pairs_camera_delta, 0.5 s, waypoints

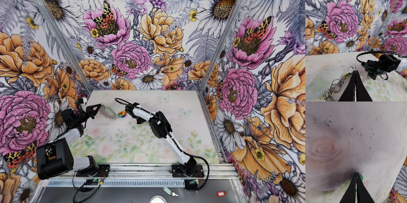R -48 155 997, 43 34 84, 82 -53 -21, 3. L -368 29 809, 64 -58 50, 71 21 -67, 2. Camera 875, 0 -65 -76

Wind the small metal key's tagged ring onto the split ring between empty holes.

R: position x=+1 y=+0 z=-3 rotation rx=-0.1 ry=+0.7 rz=-0.6 grip=-3 | L: position x=+0 y=+0 z=+0 rotation rx=+0.1 ry=+0.0 rz=+0.0 grip=-2
